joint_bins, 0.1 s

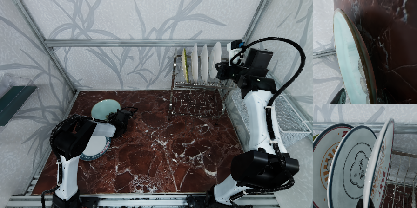R joints -14 97 107 -32 -30 -4, 493 -341 416, 91 28 -31, 26 -96 -10, 5. L joints -25 124 63 17 -51 52, 474 225 27, 72 51 -46, -38 -27 -89, 41. Camera -49 -59 799, 64 0 -77, 0 -100 0

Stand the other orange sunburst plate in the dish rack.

128 130 131 126 129 128 0 128 128 128 128 128 128 109
